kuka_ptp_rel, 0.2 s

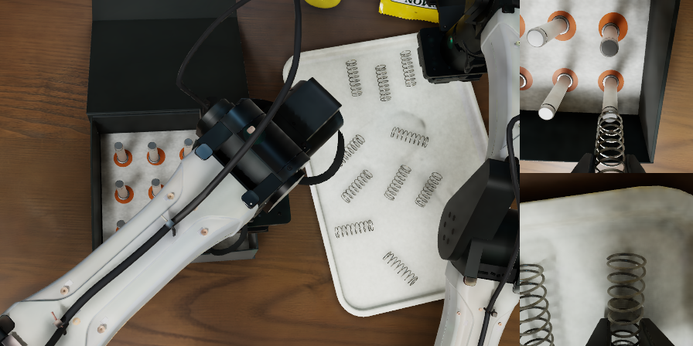R joints -9 154 143 -73 0 -16, 528 -343 17, 10 -2 -99, 11 -99 3, 14. L joints -46 123 114 -80 0 -50, 299 -46 130, 2 1 -100, 9 -100 -1, 14. Camera 158 1 872, 24 -10 -96, 0 -99 11

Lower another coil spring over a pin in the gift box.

R: GRIP(0.0)
L: PTP_REL {A1 0.04, A2 0.08, A3 -0.77, A4 0.87, A5 0.00, A6 0.03}
L: GRIP(0.0)
